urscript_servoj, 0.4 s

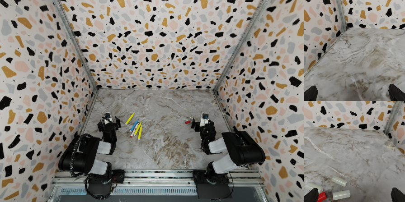R joints 5 89 9 64 13 -2, 346 -310 100, 95 -14 -27, -12 -99 10, 94. L joints -7 83 9 58 -28 -1, 332 345 114, 90 37 -25, 35 -93 -10, 94. Camera -133 53 875, 64 -1 -77, 0 -100 1
servoj([0.0863, 1.5597, 0.1541, 1.1169, 0.2259, -0.0351]) # right
rq_move(0) # right
servoj([-0.1162, 1.4495, 0.1501, 1.0165, -0.4890, -0.0213]) # left
rq_move(0) # left

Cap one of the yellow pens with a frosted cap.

servoj([0.0191, 1.4193, 0.2725, 0.5879, -0.0299, -0.1225]) # right
rq_move(48) # right
servoj([-0.2224, 1.2549, 0.2688, 0.3755, -0.4829, -0.1981]) # left
rq_move(46) # left
